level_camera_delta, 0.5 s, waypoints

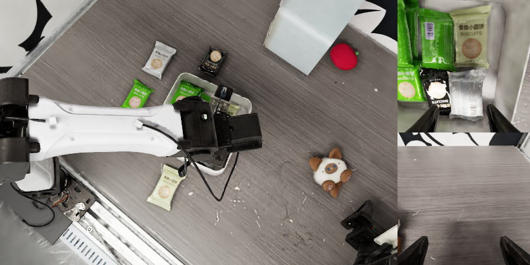R 391 710 -10, 58 49 65, 75 -2 -66, 85. L 16 697 151, 7 98 18, 92 1 -39, 57. Camera 763, 0 97 24, 100 0 0

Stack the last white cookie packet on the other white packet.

R500500500 L505528501500500500501
